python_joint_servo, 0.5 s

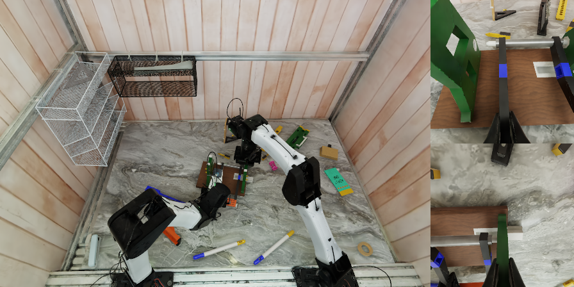R joints 31 141 138 -89 1 44, 402 -73 85, -3 -3 -100, -24 -97 4, 12. L joints -49 102 39 24 -29 -21, 334 48 42, 81 -20 -55, -24 -97 0, 10. Camera -123 71 887, 63 -2 -78, -2 -100 0
right.servo_j([0.541, 2.457, 2.416, -1.558, 0.026, 0.772])
right.gripper.move(0.012)
left.servo_j([-0.852, 1.772, 0.682, 0.411, -0.504, -0.367])
left.gripper.move(0.010)

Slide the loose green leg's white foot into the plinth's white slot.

right.servo_j([0.553, 2.476, 2.446, -1.548, 0.008, 0.775])
right.gripper.move(0.000)
left.servo_j([-0.854, 1.772, 0.682, 0.417, -0.495, -0.365])
left.gripper.move(0.000)
